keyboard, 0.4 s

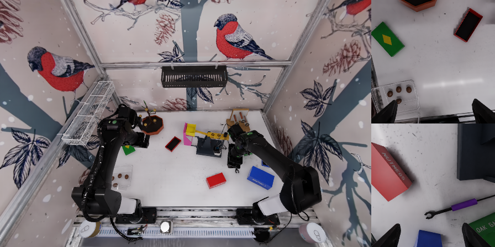R 230 773 371, -13 99 7, 23 -4 97, 75. L -255 652 409, 3 96 28, 99 0 -11, 90. Camera 899, -2 77 64, 100 2 0

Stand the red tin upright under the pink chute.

R> a44 f22 s47 k2 q19 l3 x1
